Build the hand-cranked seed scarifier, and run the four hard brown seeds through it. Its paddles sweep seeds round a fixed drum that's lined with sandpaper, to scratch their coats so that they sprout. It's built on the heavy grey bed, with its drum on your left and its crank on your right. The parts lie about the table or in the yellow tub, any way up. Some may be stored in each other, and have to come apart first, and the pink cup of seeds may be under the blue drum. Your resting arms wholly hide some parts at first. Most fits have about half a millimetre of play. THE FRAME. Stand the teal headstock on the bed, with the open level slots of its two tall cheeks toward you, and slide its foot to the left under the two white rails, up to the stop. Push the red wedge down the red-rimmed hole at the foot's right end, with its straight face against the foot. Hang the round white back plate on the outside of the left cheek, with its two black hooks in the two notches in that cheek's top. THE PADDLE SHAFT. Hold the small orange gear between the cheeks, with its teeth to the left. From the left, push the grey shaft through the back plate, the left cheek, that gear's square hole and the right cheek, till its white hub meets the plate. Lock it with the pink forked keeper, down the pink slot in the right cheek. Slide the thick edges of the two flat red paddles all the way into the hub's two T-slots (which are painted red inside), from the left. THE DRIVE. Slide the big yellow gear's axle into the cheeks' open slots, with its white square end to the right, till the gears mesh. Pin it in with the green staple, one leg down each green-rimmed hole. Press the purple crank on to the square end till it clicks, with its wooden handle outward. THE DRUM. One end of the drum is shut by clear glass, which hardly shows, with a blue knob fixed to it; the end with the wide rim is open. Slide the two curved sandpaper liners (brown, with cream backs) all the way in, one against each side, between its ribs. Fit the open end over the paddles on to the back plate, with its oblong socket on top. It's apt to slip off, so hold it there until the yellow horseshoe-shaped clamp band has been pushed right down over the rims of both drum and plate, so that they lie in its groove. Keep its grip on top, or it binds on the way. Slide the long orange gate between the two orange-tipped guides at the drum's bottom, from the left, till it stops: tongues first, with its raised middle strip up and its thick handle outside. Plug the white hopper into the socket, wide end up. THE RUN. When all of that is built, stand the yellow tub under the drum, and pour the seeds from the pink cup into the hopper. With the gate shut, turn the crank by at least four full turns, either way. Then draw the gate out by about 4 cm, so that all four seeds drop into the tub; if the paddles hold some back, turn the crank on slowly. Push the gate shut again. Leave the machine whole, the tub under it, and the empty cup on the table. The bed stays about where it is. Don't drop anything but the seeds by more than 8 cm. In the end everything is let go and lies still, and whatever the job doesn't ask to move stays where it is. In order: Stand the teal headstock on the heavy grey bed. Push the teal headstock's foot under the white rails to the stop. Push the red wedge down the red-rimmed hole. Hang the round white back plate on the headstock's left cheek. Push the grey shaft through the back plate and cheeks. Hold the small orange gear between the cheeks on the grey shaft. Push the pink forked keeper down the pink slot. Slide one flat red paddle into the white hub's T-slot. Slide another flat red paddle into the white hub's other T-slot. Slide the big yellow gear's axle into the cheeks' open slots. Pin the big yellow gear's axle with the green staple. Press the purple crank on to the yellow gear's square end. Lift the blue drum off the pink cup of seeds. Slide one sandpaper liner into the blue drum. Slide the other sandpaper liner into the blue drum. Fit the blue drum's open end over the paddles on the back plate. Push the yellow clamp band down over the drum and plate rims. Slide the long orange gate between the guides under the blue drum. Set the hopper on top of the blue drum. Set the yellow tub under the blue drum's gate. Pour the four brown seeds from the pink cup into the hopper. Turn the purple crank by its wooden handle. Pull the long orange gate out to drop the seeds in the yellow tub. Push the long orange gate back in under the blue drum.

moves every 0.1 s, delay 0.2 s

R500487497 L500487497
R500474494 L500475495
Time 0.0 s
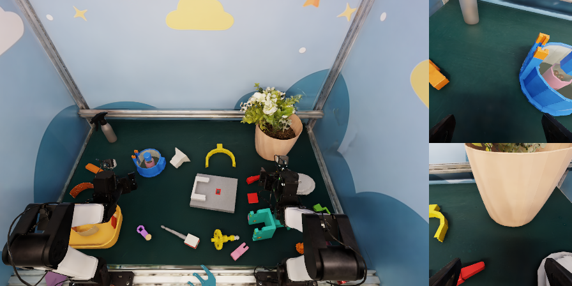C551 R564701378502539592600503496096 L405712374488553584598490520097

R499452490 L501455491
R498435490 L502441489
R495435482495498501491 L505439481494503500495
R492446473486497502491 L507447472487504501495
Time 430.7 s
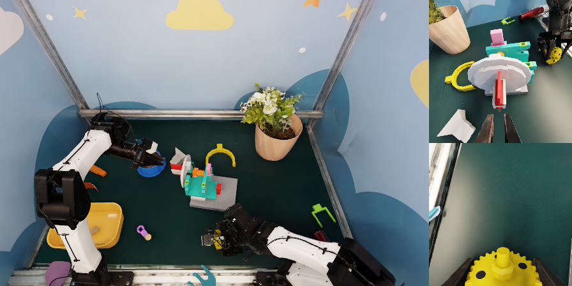C551 R504719313440579513489475596068 L455675368589545495487516402014

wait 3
R499488499 L495500497497498503500
R499477498 L490499494494495506500
R493469504504503496490 L482499490491490511500
R485462512509506494490 L475498487488486515500
R480465519514510490490 L471499487487482517500
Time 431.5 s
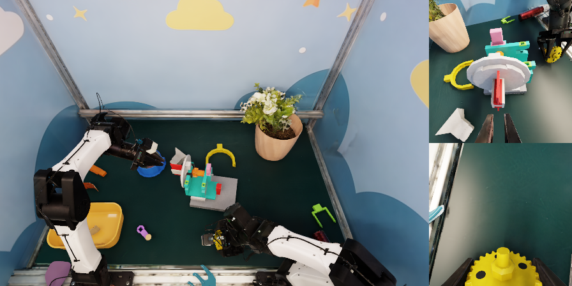C551 R505718312441580512488477597068 L455675368589546495487514402014

R481472525516514487490 L470501487486481517500
R484478529518517486490 L470504487485479517500
R485477532520519487490 L470505489485478517500
R484473533523519489490 L470505489485477516500
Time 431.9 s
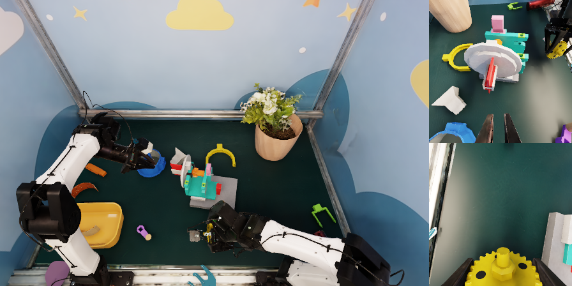C551 R497707315449583523490468594068 L447672363581559503502503400014

R483469534525518491490 L469505489486476516500
R483468534526518492490 L469505489487475515500
R483467535527518493490 L469504489488474515500
R483466534528517495490 L469504490489474514500
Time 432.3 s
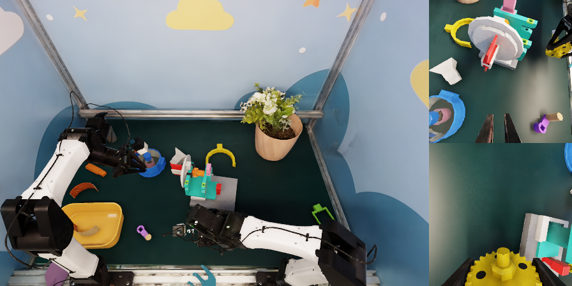C551 R490703321462584540496455589068 L440672359572569511520495402014

R483465533529516496490 L469503491490473513500
R486464536529515497490 L469504492491473513500
R487463539529515499490 L469504492492472512500
R494468542523511500490 L469503492493472512500
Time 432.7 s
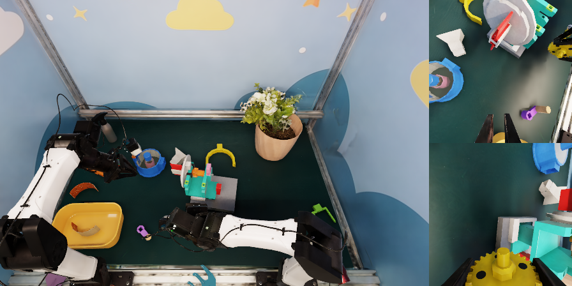C551 R482697330477573564502435576068 L432671354558579520546489412014

R499473544517508502490 L468502493494471511500
R501476533512505502490 L468502494495470511500
R500478524510504502490 L468502494496470510500
R496481512509501502490 L468502494497470509500
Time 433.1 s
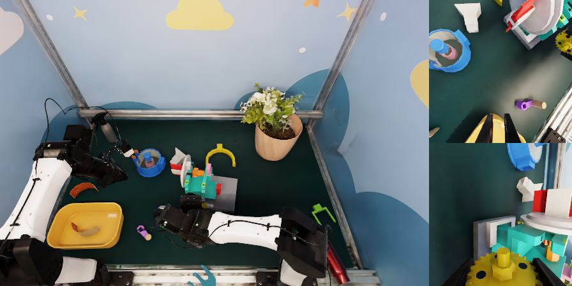C551 R481694339484563576506424565068 L425671349544585528567490426014

R495483508508501502490 L469501495498471509500
R496483508507501502490 L475501499499477507500
R497484507507502501490 L478501501500480506500
R498486506505502501490 L479501502500482506500
